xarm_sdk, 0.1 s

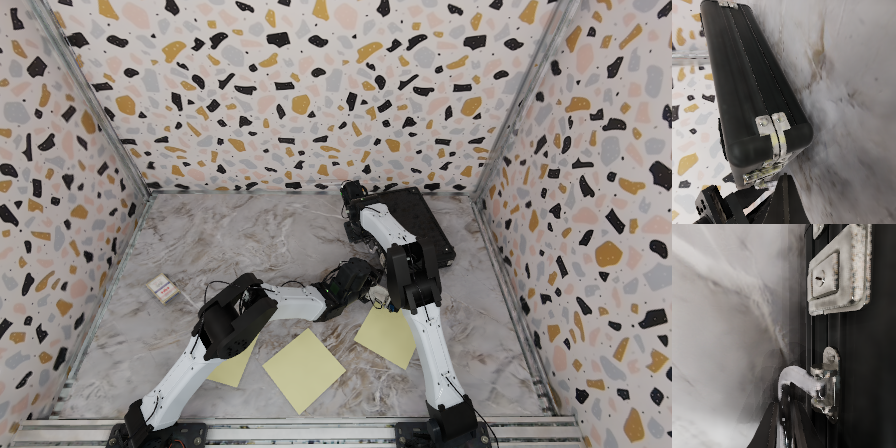R 556 -169 19, 39 -17 -91, 21 -94 26, 10. L 405 -199 39, 65 -62 -44, -34 28 -90, 0. Camera -125 -54 887, 64 -2 -77, -1 -100 2
right.set_servo_cartesian([555.9, -169.4, 18.8, 163.9, -19.3, 17.8])
right.set_gripper_position(82)
left.set_servo_cartesian([404.8, -199.2, 39.1, -116.2, -1.7, -132.9])
left.set_gripper_position(0)

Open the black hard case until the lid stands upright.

right.set_servo_cartesian([552.9, -159.9, 16.9, 164.9, -18.2, 18.5])
right.set_gripper_position(0)
left.set_servo_cartesian([405.8, -201.0, 39.9, -116.4, -1.7, -133.0])
